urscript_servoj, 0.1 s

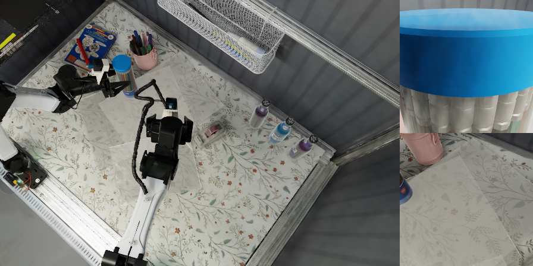R joints 23 98 82 -22 -13 -3, 439 -69 220, 60 52 -61, 58 -80 -12, 88. L joints -5 109 44 59 28 0, 479 184 148, 83 -55 -9, -55 -84 4, 58. Camera 244 -343 1120, 23 18 -96, 62 -78 0
servoj([0.4019, 1.7160, 1.4304, -0.3833, -0.2273, -0.0466]) # right
rq_move(13) # right
servoj([-0.0890, 1.9069, 0.7749, 1.0349, 0.4901, -0.0005]) # left
rq_move(96) # left

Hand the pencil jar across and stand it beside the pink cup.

servoj([0.4121, 1.7523, 1.4665, -0.4577, -0.0814, 0.0599]) # right
rq_move(30) # right
servoj([-0.0382, 1.8769, 0.7609, 1.1087, 0.3493, -0.0115]) # left
rq_move(209) # left
